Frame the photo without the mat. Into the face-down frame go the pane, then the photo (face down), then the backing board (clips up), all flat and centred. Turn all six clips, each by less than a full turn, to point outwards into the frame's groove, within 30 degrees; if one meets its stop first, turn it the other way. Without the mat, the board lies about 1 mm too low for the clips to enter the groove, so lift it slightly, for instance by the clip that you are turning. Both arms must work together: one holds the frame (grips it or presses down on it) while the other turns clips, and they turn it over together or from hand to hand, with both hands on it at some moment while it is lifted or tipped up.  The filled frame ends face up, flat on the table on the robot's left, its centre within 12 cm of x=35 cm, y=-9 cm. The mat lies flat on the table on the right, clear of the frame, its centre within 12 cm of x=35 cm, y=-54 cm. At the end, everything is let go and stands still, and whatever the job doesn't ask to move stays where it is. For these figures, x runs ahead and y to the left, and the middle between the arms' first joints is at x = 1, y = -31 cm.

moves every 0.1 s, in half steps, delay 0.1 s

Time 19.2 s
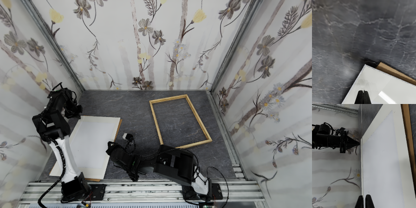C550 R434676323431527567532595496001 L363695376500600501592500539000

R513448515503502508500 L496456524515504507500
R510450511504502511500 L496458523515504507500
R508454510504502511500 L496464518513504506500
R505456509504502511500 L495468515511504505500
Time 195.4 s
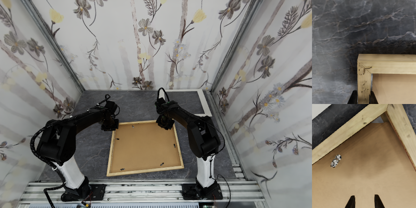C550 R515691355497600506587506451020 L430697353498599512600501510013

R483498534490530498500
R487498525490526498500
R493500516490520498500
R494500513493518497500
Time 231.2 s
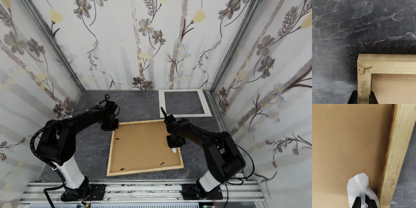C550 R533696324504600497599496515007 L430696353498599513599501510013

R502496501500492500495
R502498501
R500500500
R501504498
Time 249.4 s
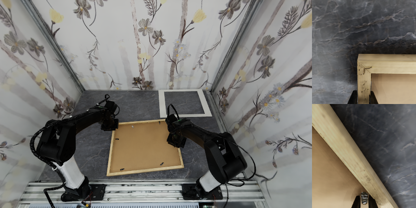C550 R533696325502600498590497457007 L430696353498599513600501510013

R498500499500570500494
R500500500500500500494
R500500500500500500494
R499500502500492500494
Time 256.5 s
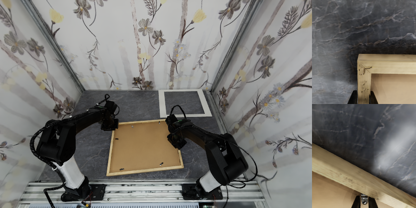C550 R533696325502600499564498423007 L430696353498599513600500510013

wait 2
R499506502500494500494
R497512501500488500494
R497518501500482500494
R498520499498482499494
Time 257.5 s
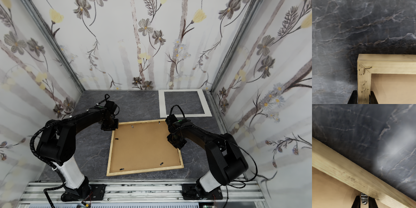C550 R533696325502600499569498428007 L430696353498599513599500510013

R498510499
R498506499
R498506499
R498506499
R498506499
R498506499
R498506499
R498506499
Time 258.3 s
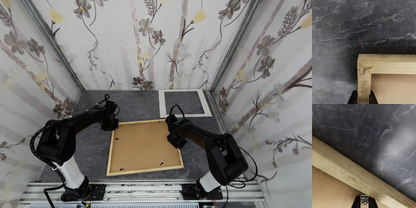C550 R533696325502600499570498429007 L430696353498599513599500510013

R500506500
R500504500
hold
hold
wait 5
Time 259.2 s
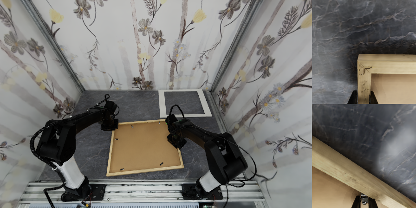C550 R533696325502600499571498429007 L430696353498599512599501510013

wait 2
R501502498500520500494
R501502498500540500494
R501502498500558500494
R500500500500500500494
R500500500500500500494
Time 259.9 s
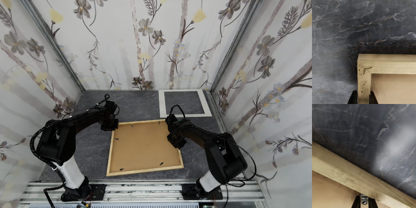C550 R533696325502600499565498424007 L430696353498599512599501510013

hold
hold
hold
R500500500500500500514
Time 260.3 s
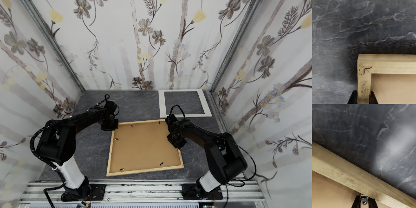C550 R533696325502600499566498425007 L430696353498599512599501510013

R500498500500500500510
R500500500500502500508
R504500495
R501486498504502500500
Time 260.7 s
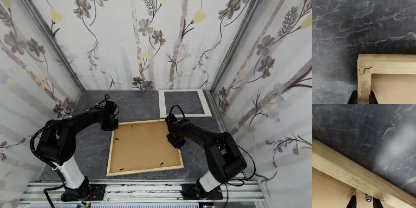C550 R532696326501600499566499425017 L430696353498599512599501510013

R499472502509500504500
R497460507515500507500
R492448512520502509500
R495464506515502507500
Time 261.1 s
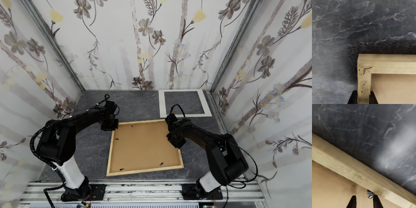C550 R532695326500600501566501425017 L430696353498599512599501510013

R502484501505502502500
R505502494
R506508492496500500500
R506510492
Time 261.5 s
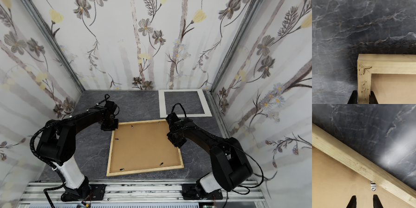C550 R531691327497600506566506425017 L430696353498599512599501510013

R506510492
R503506493
R503504493
R503504493
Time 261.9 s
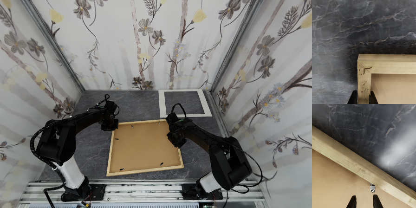C550 R531692327498600505566505425017 L430696353498599512599501510013

R503504493
R503504493
R501502494
hold
hold
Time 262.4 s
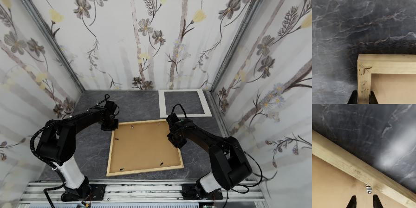C550 R532693326498600504566504425017 L430696353498599512599501510013

R497496501
R499496502
R499496502
R499496502
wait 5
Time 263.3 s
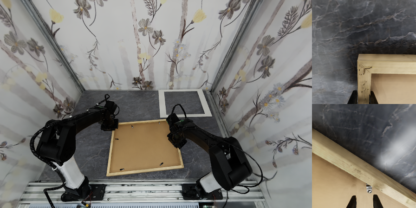C550 R532693326497600504566504425017 L430696353498599512599501510013

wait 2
R495500498501492498500
R490500498501482498500
R486500496502474496500
R483498494502468496500
R488498497502474496500
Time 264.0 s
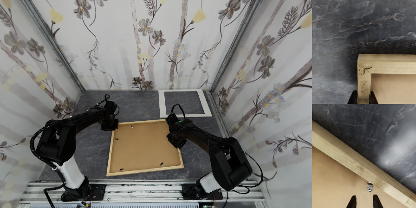C550 R531693325497600504571505430017 L430696353498599512599501510013

R494498499501484498500
R499498502501492498500
hold
hold
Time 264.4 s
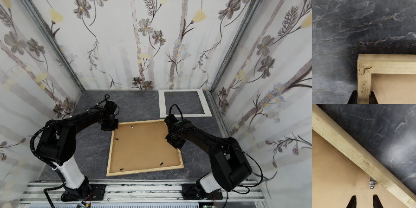C550 R530693325497600504576504436017 L430696353498599512599501510013

R500504500499498497500
R501510498495498496500
R502516496494498495500
R502520496492498494500
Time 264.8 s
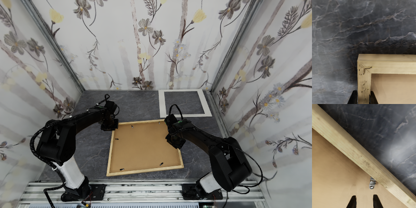C550 R530693325497600504577504436017 L430696353498599512599501510013

R502518496492498494500
R501512498495498496500
R503508497
R504506495
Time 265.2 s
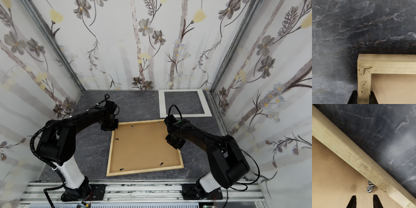C550 R530694324499600501577502437017 L430696353498599512599501510013

R507506494
R510506493
R510512492495500496500
R509516489494500495500
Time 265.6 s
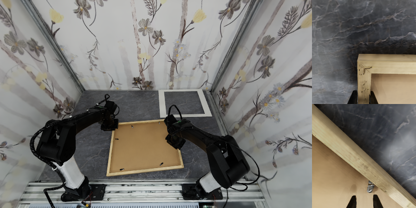C550 R530694324499600501578502437017 L430696353498599512599501510013

R508522486490500493500
R511528485489502491500
R512532483487502490500
R512532483487502490500
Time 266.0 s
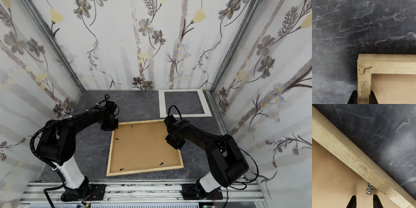C550 R530696324500600500578500438017 L430696353498599512599501510013

R513526486489502491500
R510520487492502494500
R509518489492502494500
R509518489494502495500
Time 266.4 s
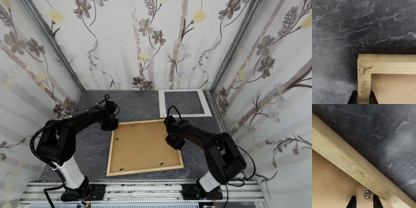C550 R531697323501600498578498438017 L430696353498599512599501510013

R509518489492502494500
R509518489492502494500
R500500500500500500500
R500500500
R500498500
R501496498
R501494498
R501492498
R500490500
R500492500
R502490501500500500495
R503490499500500500495
R503490499500500500493
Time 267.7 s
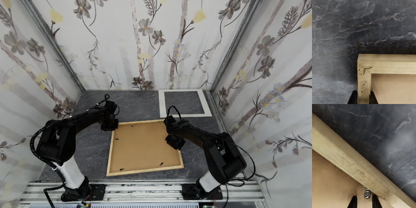C550 R531697323501600497578498438014 L430696353498599512599501510013

R503490499502500501495
R500490500502500501490
R499490502502500501492
R500492500
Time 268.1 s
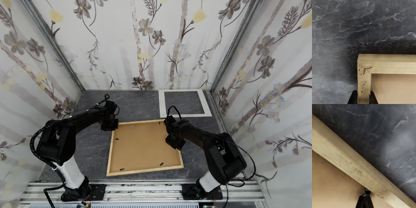C550 R531697323501600497578497438000 L430696353498599512599501510013

R499492502
R499492502
R498488504
R498486504
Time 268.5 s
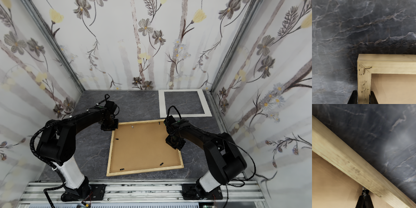C550 R531697322501600497578497438000 L430696353498599512599501510013

R498490504
R498492505
R498494505
R497496507
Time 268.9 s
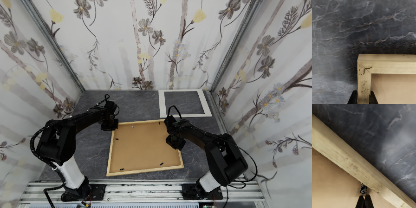C550 R531696322501600496578497438000 L430696353498599512599501510013

R497496507
R497498507
R498498505
R498500504
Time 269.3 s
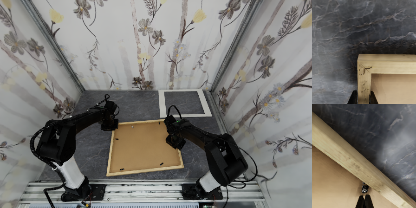C550 R531695323501600497578497438000 L430696353498599512599501510013

R498500504
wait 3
R499500502503500499516
R499500502503500499516
R501500503501500498513
hold
R498488504505500502500
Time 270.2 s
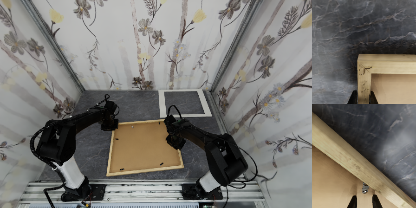C550 R531695323501600497578497438016 L430696353498599512599501510013

R494474508510500507500
R491462511516500509500
R489458510516500509500
R493480506508500506500
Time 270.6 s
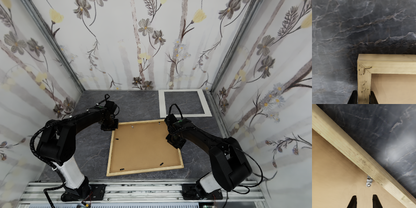C550 R530691324498600503578503438016 L430696353498599512599501510013

R497500501502502501500
R502516496496502498500
R504522495495502498500
R504522495495502498500
R504522495495502498500
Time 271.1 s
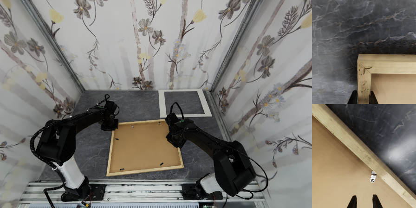C550 R530689325497600507578507438016 L430696353498599512599501510013

R503520493495502498500
R503520493495502498500
R504520491493502497500
R504520491493502497500
R504518491495500498500
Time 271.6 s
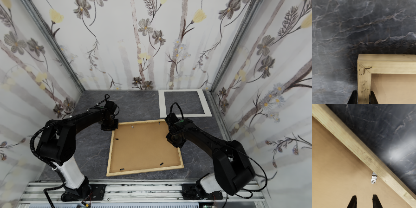C550 R530689325497600506578506438016 L430696353498599512599501510013

R503512493
R502506495
hold
hold
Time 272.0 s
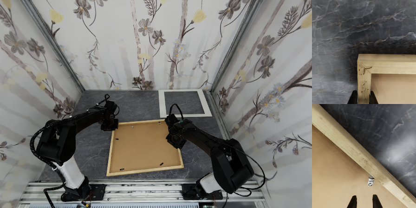C550 R530691324498600505578505438016 L430696353498599512599501510013

hold
R501502503501508503500
R503500508505514504500
R502506505501512503500
R503510503497510501500
R501512503496504500500
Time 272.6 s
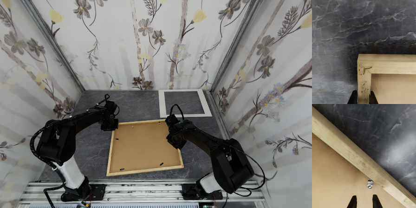C550 R531692325498600505575505434016 L430696353498599512599501510013

R501516498494502499500
R501516498495502498500
R502514496495502498500
R502512496494502499500
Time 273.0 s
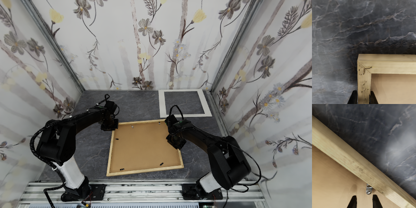C550 R531695324499600502575502433016 L430696353498599512599501510013

R501506498
hold
hold
hold
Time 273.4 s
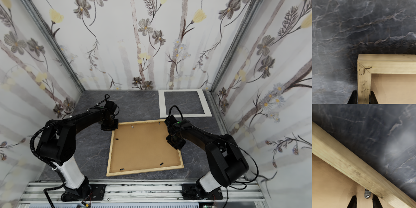C550 R531696324500600500574500433016 L430696353498599512599501510013

hold
hold
hold
hold
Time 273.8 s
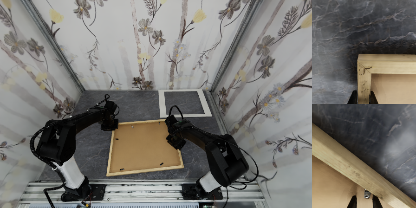C550 R532696324500600500574500433016 L430696353498599512599501510013

hold
hold
hold
hold
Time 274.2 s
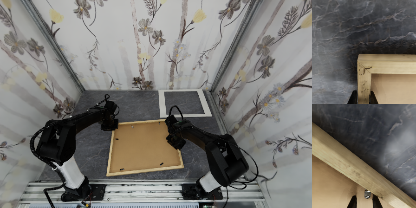C550 R531696324499600500574500433016 L430696353498599512599501510013

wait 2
R498498504
R499500502
R500504500499500497500
R502506496
R502510496497500497500
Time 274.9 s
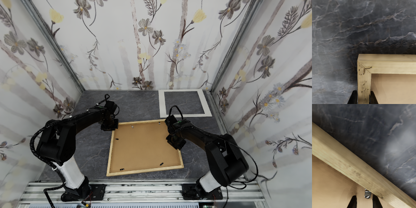C550 R531696324499600500574500433016 L430696353498599512599501510013

R502506496
R502504496
R502502496
R501502498
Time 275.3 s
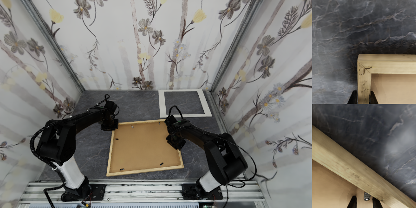C550 R531697324500600499574499433016 L429696353498599512599501510013

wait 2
R503502499
R503502499
R503502499
R503502499
R503502499
R503502499
R503502499
R503502499
R503502499
R503502499
R503502499
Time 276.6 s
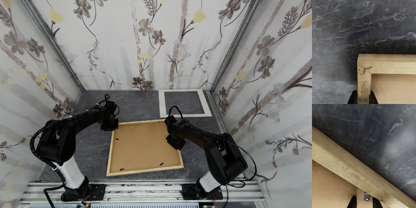C550 R531697324500600499574499432016 L429696353498599512599501510013

R503502499
R503502499
hold
R503502499
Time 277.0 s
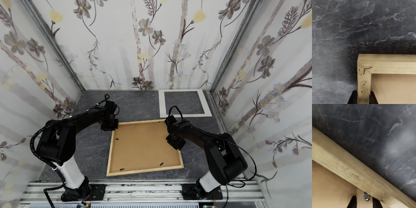C550 R531697324500600499574499432016 L429696353498599512599501510013

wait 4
R503500497
hold
R503500497498498499493
R503500497500498500493
R502500496500498500494
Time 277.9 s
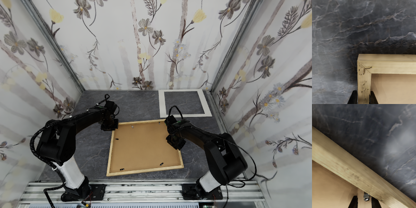C550 R532697324501600499574499432012 L429696353498599512599501510013

R500500496
R498500495
R499500497
R497500497
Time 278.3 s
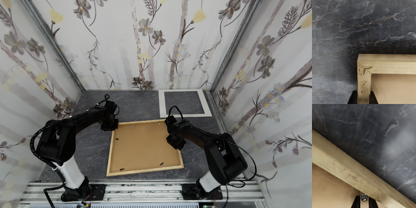C550 R532697324502600498574498432008 L429696353498599512599501510013

R499500497499498502492
R497500497499498502492
R499500497499498502493
R497500497499498502494
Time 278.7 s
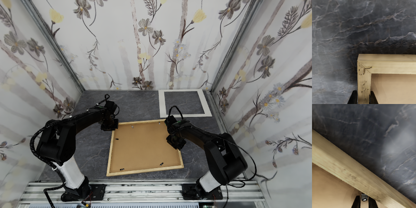C550 R532697324502600498574498432008 L429696353498599512599501510013

R497500497499498502494
R497500497
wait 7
R499496497
R499494497
R499494497
R497494497
R496494498
R496494498
R498496499
R497494501
R498494499
R496494498
R496494498
R496494498
R498496499
R498496499
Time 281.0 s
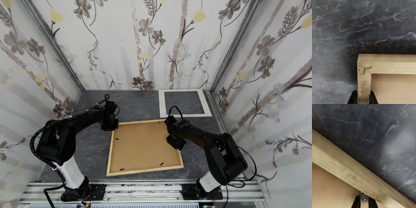C550 R532697324502600499574498433007 L429696353498599512599501510013

R497496501
R496496500
R496496500
R497496501
R497496501
R497496501
R497496501
R497496501
R497496501
R498496499
R497496501
hold
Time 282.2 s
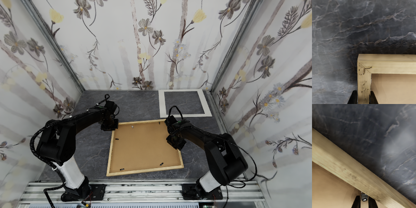C550 R532697324501600499574498433007 L430696353498599512599501510013

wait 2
R499496502
R499496502
R499496502
R499496502
R499496502500518500494
R499496502500536500494
